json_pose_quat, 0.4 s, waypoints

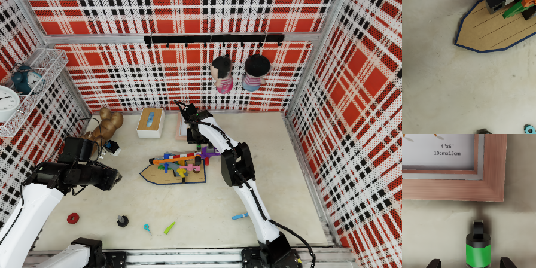R 508 -50 53, 30 4 -95, 0 -100 -5, 44. L 236 242 214, 44 -22 -87, -43 -90 0, 43. Camera -133 -64 879, 64 0 -77, -1 -100 -1
{"right": {"position": [0.508, -0.050, 0.053], "rotation": [0.023, -0.988, 0.005, -0.153], "gripper": 0.044}, "left": {"position": [0.236, 0.242, 0.214], "rotation": [0.058, 0.943, -0.215, 0.249], "gripper": 0.043}}

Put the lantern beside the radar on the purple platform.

{"right": {"position": [0.505, -0.054, 0.020], "rotation": [0.013, -0.991, -0.001, -0.135]}, "left": {"position": [0.236, 0.243, 0.214], "rotation": [0.058, 0.943, -0.213, 0.250], "gripper": 0.042}}
